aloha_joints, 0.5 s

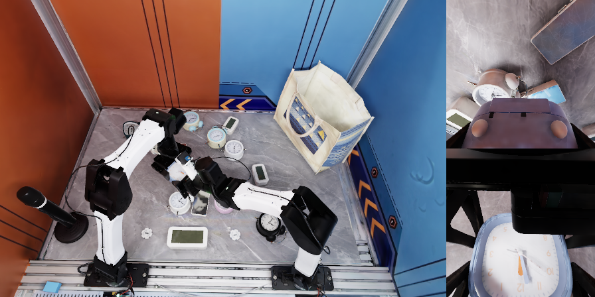R joints 53 102 63 9 0 -1, 311 103 148, 52 69 -51, 80 -60 0, 93. L joints -23 116 108 -85 9 -76, 334 135 143, -11 -12 -99, 80 -60 -2, 88. Camera -139 -19 964, 57 -2 -82, 1 -100 3
[-0.403, 2.023, 1.884, -1.482, 0.162, -1.319, 0.94, 0.922, 1.788, 1.092, 0.162, -0.008, -0.010, 0.99]

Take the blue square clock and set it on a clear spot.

[-0.403, 2.023, 1.884, -1.480, 0.160, -1.319, 0.50, 0.922, 1.800, 1.088, 0.166, -0.016, -0.019, 0.50]
